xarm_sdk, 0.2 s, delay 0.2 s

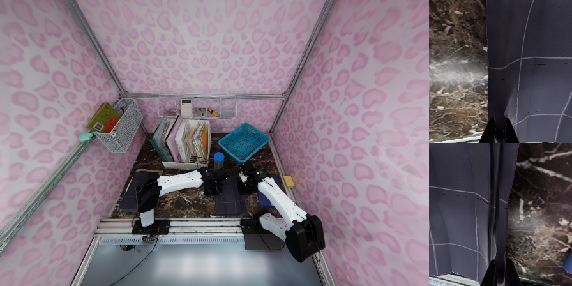R 163 -221 101, 8 16 -98, 12 -98 -15, 9. L 161 -64 77, 0 -21 -98, 7 -97 21, 9. Camera -120 -58 884, 64 0 -76, -1 -100 -1
right.set_servo_cartesian([162.8, -220.7, 101.3, -171.2, -5.7, 6.0])
right.set_gripper_position(81)
left.set_servo_cartesian([161.3, -63.8, 76.7, 167.7, 0.8, 4.0])
left.set_gripper_position(79)

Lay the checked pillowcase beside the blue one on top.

right.set_servo_cartesian([163.2, -161.4, 119.9, -172.3, -5.3, 1.8])
right.set_gripper_position(0)
left.set_servo_cartesian([160.4, 3.9, 106.8, 168.2, 0.8, 2.9])
left.set_gripper_position(0)
